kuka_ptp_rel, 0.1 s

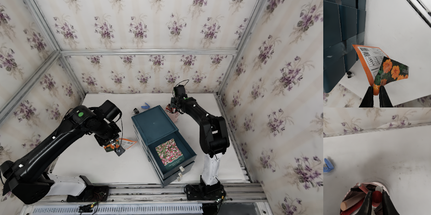R joints 15 112 87 -24 8 18, 509 -180 146, 68 6 -73, -5 -99 -13, 13. L joints -40 78 88 -87 1 102, 190 143 247, 18 -14 -97, -61 76 -23, 7. Camera -140 -69 866, 65 -1 -76, -1 -100 0

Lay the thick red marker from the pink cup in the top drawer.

R: PTP_REL {A1 -0.37, A2 0.75, A3 3.85, A4 -2.97, A5 -0.22, A6 -0.25}
R: GRIP(7.7)
L: GRIP(0.0)
